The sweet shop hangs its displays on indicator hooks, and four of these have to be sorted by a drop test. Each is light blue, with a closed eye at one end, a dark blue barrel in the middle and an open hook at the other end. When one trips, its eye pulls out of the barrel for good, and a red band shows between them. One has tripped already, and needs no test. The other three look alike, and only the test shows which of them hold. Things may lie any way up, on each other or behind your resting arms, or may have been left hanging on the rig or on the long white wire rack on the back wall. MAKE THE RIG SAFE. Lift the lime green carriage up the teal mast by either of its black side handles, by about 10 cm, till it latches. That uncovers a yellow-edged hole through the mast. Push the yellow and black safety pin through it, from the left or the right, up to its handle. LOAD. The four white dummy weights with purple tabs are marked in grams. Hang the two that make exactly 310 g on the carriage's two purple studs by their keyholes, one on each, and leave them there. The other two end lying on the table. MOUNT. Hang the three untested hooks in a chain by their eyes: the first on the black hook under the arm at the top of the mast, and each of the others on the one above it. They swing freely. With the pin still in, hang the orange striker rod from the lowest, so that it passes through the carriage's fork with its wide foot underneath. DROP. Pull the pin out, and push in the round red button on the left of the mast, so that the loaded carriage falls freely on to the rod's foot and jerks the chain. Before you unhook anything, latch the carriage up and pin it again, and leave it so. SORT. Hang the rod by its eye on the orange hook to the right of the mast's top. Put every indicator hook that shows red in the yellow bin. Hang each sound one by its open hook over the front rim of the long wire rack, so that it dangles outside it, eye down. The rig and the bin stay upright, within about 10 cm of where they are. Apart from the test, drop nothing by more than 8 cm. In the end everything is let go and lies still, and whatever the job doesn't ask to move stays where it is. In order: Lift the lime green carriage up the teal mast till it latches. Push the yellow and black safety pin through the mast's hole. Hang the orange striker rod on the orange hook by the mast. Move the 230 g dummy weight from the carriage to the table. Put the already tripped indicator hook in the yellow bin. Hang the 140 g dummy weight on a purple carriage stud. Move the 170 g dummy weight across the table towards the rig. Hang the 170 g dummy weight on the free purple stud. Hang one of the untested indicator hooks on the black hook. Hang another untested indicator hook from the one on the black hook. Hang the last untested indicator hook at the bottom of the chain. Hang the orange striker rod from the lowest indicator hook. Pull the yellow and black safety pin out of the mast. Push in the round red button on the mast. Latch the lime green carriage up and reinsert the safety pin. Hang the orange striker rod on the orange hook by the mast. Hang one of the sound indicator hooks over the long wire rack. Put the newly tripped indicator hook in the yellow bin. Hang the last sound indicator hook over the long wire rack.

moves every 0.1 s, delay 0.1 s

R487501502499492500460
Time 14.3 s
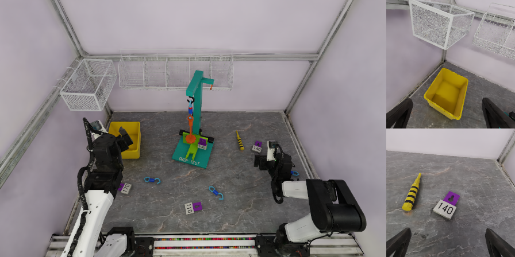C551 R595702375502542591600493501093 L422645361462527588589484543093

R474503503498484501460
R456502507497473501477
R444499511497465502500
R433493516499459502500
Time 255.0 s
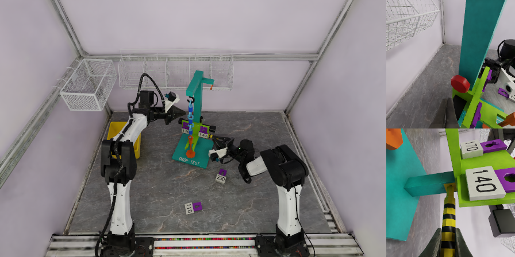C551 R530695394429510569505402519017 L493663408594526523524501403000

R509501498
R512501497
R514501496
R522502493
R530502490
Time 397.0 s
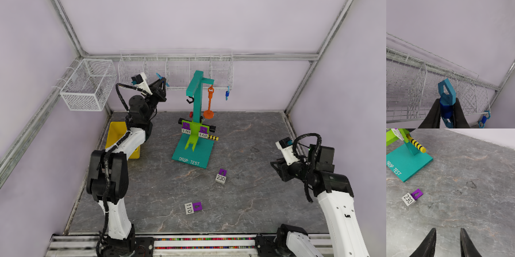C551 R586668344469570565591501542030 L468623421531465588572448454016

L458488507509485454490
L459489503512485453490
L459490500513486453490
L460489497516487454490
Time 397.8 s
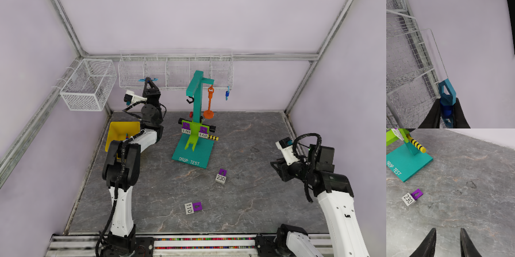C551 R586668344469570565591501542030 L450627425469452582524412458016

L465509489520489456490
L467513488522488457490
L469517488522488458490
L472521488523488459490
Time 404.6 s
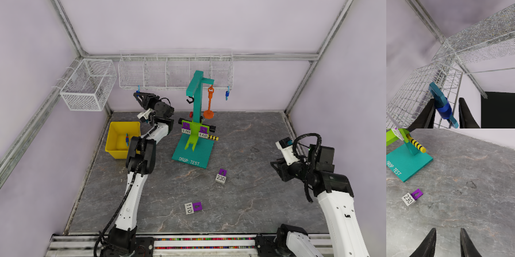C551 R586668344469570565591501542030 L433651430413480546472443422030

L507495491504500500500
L514495483504500500500
L520496481499501503500
L525495481494502506500
L517488487485503513500
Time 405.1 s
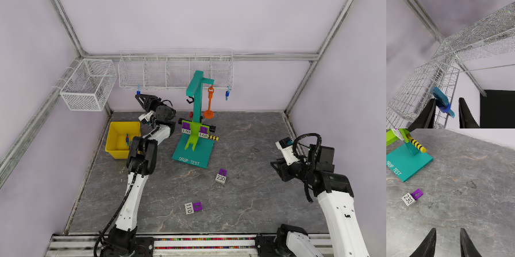C551 R586668344469570565591501542030 L437652427414478547473442423030

L506482492477504519500
L499476496471505524500
L497473498468507527500
L496477500466508529500
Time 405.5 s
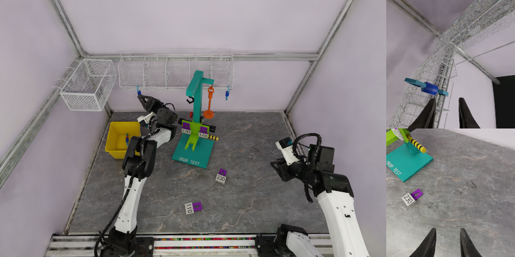C551 R586668344469570565591501542030 L440646421421476556483420442030

L496484502465508530500
L498491504465509531500
L499496504464510532500
L498500503464511532500
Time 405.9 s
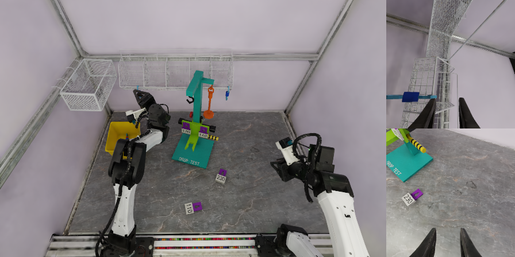C551 R586668344469570565591501542030 L437640419430476567502405467030

L497501501465512532500
L497503500466513532500
L497508499467514533500
L498513497467515533500
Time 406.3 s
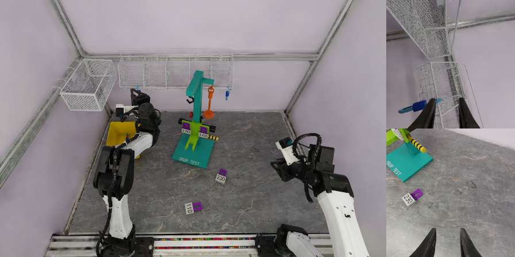C551 R586668344469570565591501542030 L433638416445481582532405500030

L498517495467515533500
L499520492468516533500
L499522489469517533500
L499526484469519533500
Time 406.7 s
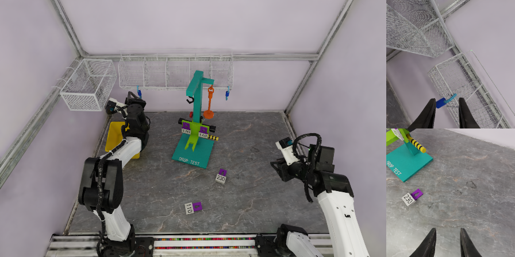C551 R586668344469570565591501542030 L430640411461493592560423520030

L499529481469520533500
L501531477470521532500
L503533474470523531500
L505538469471525530500
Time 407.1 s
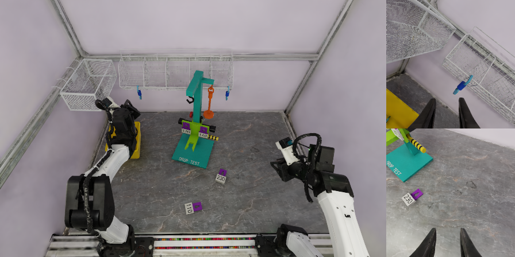C551 R586668344469570565591501542030 L427646402477510597583451525030

L505541464471526529500
L508544457471528527500
L510544452471529526500
L514545445472531524500
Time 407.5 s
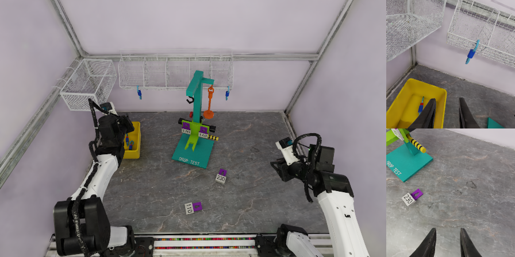C551 R586668344469570565591501542030 L426654388494532595597481513030

L517547440472533522500
L521547433472535518500
L525545428473536515500
L528539428476534510500
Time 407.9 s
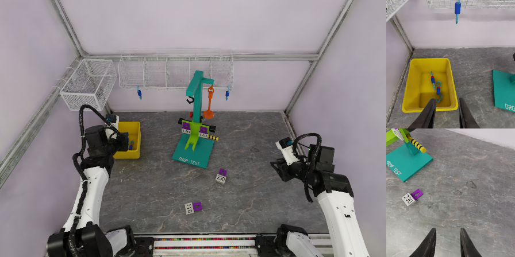C551 R586668344469570565591501542030 L428663368511554584599501486030

L530535430478531506500
L527528442482525502500
L523523452486520500500
L516516468490514499500
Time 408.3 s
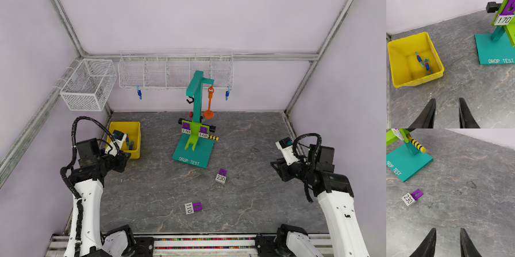C551 R586668344469570565591501542030 L434668349525567569593504462030

L511511479494509498500
L507507490496506498500
L504505496498504498500
L503504500498503498500
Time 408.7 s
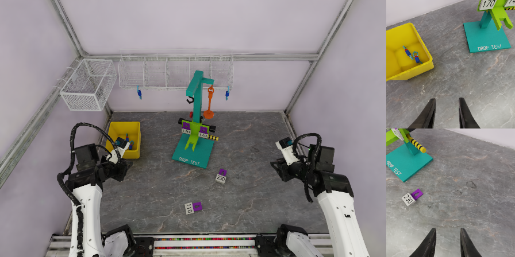C551 R586668344469570565591501542030 L436670344529570565590503456030

L502503501499502498500
L502503502499501497500
L501503502
L501503502
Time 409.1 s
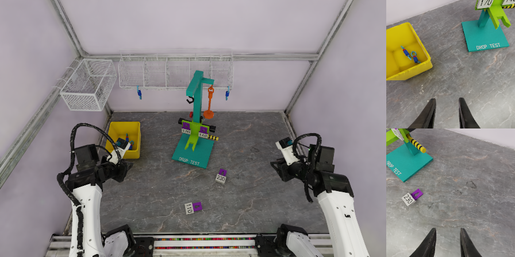C551 R586668344469570565591501542030 L437670343531570564589502455030

L500503502
L500502502
hold
hold
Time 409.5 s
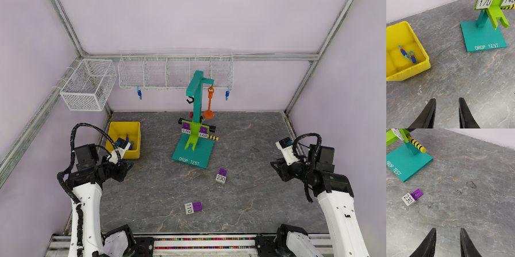C551 R586668344469570565591501542030 L437671344532570563589500455030

hold
hold
hold
hold
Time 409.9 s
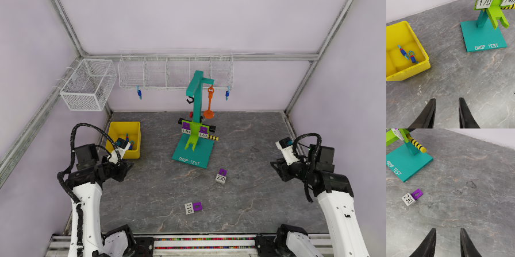C551 R586668344469570565591501542030 L437671344532570563589500455030

hold
hold
hold
hold
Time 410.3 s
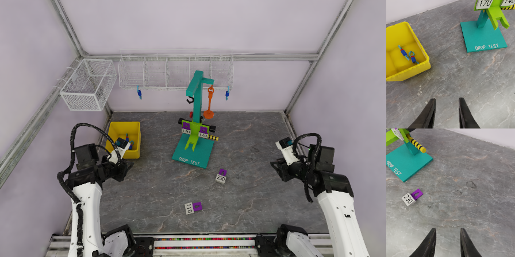C551 R586668344469570565591501542030 L437671344532570564589500455030

hold
hold
hold
hold
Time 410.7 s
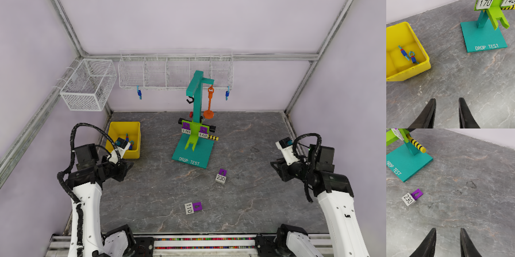C551 R586668344469570565591501542030 L437671344532570564589500455030

done
